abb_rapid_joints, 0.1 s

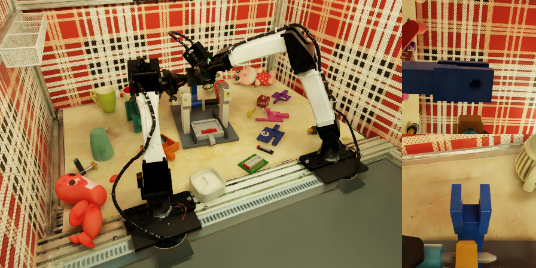R joints 46 119 97 -22 44 34, 459 5 178, 85 -11 -51, -13 -99 0, 49. L joints -12 137 86 62 71 -102, 491 39 171, 9 -99 5, 5 5 100, 13. Camera -517 394 640, 75 -32 -58, -39 -92 0
T_ROB_R: MoveAbsJ [46.4,119.3,97.2,-21.8,43.6,34.0], vmax, fine, tool0;
T_ROB_R: g_MoveTo 49.4;
T_ROB_L: MoveAbsJ [-12.2,137.4,85.9,61.6,71.4,-102.3], vmax, fine, tool0;
T_ROB_L: g_MoveTo 13.0;

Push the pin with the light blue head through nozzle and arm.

T_ROB_R: MoveAbsJ [46.4,119.2,97.1,-21.9,44.0,34.0], vmax, fine, tool0;
T_ROB_R: g_MoveTo 6.7;
T_ROB_L: MoveAbsJ [-10.0,137.2,85.3,63.3,72.7,-103.5], vmax, fine, tool0;
T_ROB_L: g_MoveTo 0.0;
